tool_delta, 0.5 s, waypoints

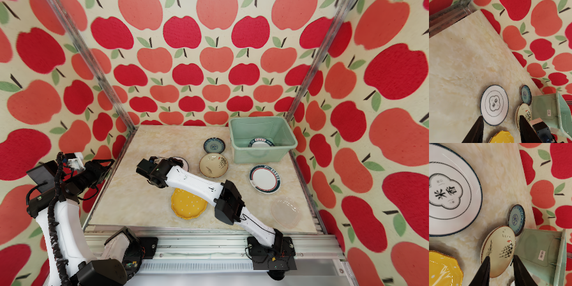R -174 623 376, 14 63 77, 38 -75 55, 27. L -439 527 315, 14 49 86, 60 -73 32, 40. Camera 793, 0 77 63, 100 0 0

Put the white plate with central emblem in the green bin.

R539390504500513484499 L500500500500500500501
